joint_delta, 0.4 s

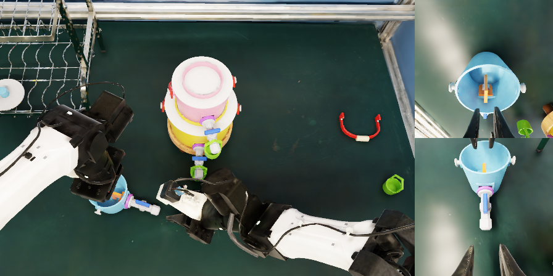R joints 51 92 34 17 -17 -13, 210 25 62, 23 74 -63, 95 -32 -2, 31. L joints -29 95 71 -65 2 -100, 254 160 103, -1 -3 -100, 95 -32 0, 17. Camera -4 4 866, 43 -6 -90, -3 -100 5

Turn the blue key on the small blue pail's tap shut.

R436361467360499426501 L420529547473464483506
